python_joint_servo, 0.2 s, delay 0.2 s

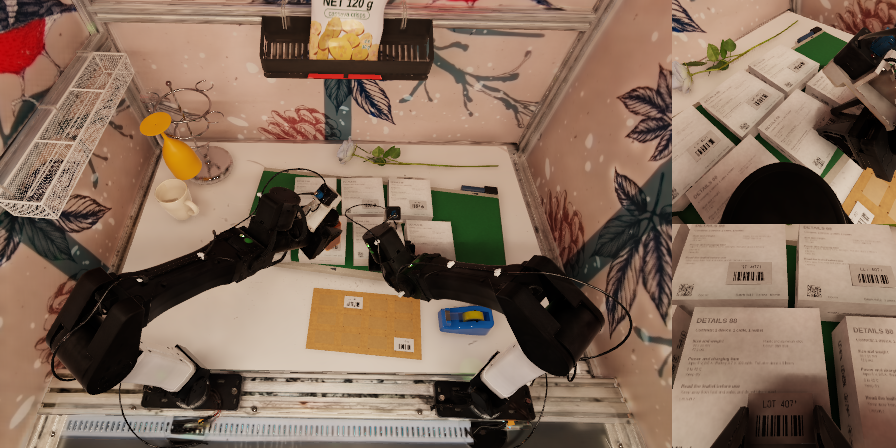R joints 43 92 42 0 30 30, 332 -110 80, 74 2 -68, 3 -100 0, 44. L joints -36 82 48 1 12 7, 319 27 184, 54 -65 -54, -77 -64 0, 42. Camera -128 10 886, 54 1 -84, 3 -100 1
right.servo_j([0.746, 1.609, 0.741, 0.009, 0.519, 0.517])
right.gripper.move(0.044)
left.servo_j([-0.633, 1.426, 0.844, 0.017, 0.209, 0.129])
left.gripper.move(0.042)

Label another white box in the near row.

right.servo_j([0.744, 1.610, 0.750, -0.010, 0.518, 0.514])
right.gripper.move(0.059)
left.gripper.move(0.000)
